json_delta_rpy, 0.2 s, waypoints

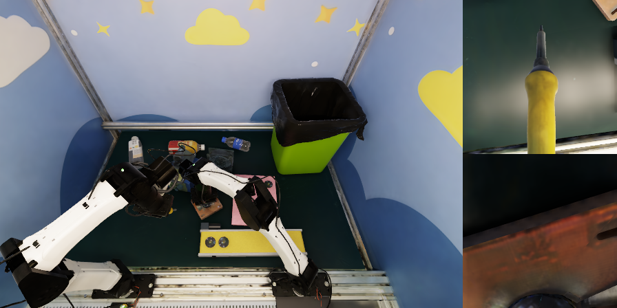R 306 41 32, -1 -2 -100, 24 -97 2, 39. L 184 165 213, 14 -2 -99, -18 -98 0, 14. Camera -121 -53 879, 64 -2 -77, -1 -100 1

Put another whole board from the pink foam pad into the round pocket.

{"right": {"position": {"x": 0.0, "y": 2.0, "z": 2.0}, "rotation": {"roll": 0.6, "pitch": -0.1, "yaw": -0.2}, "grip": 0.59}, "left": {"position": {"x": 0.3, "y": 0.4, "z": 0.9}, "grip": 0.00}}
